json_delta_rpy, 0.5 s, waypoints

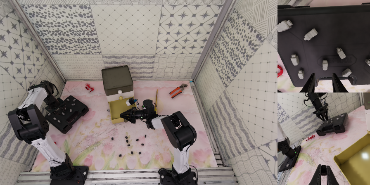R 309 35 139, 0 99 -14, 87 -7 -49, 11. L 334 451 101, 0 -1 -100, 84 -55 0, 31. Camera -91 -79 908, 61 2 -79, 4 -100 1

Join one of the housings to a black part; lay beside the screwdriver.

{"right": {"position": {"x": 0.0, "y": 0.0, "z": 0.1}, "grip": 0.00}, "left": {"position": {"x": 3.4, "y": -0.4, "z": -16.6}, "rotation": {"roll": 0.0, "pitch": -0.4, "yaw": -0.1}, "grip": 0.34}}
